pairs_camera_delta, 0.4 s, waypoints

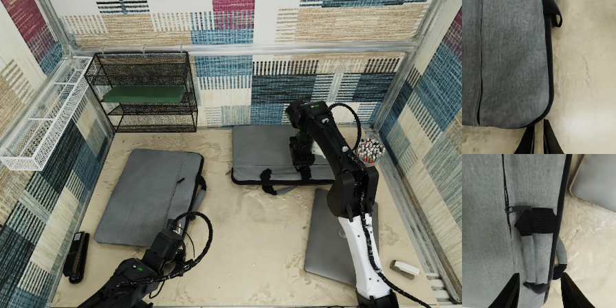R 232 34 963, 4 61 79, 4 79 -61, 42. L -171 308 855, 10 12 99, 99 11 -11, 10. Camera 876, -3 -64 -77

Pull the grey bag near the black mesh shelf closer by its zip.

R: position x=-23 y=+26 z=-29 rotation rx=+2.9 ry=-9.9 rz=-18.7 grip=-1 | L: position x=+36 y=+30 z=-26 rotation rx=-5.6 ry=-9.4 rz=-12.7 grip=-10
